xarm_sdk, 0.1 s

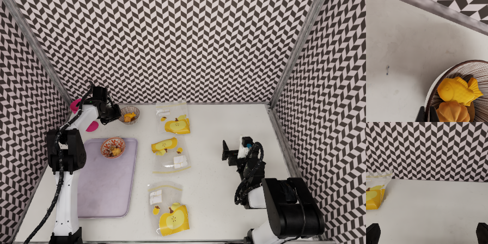R 378 -285 149, 99 9 -7, 9 -100 -1, 95. L 609 275 57, 53 -16 -84, 21 -93 30, 5. Camera -102 -70 868, 64 1 -77, 0 -100 -1
right.set_servo_cartesian([378.3, -285.0, 149.0, -173.7, -86.0, -0.9])
right.set_gripper_position(850)
left.set_servo_cartesian([609.3, 275.5, 56.7, 160.1, -27.2, 21.9])
left.set_gripper_position(48)

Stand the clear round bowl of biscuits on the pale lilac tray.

left.set_servo_cartesian([604.5, 276.0, 89.2, 160.3, -26.8, 21.8])
left.set_gripper_position(0)
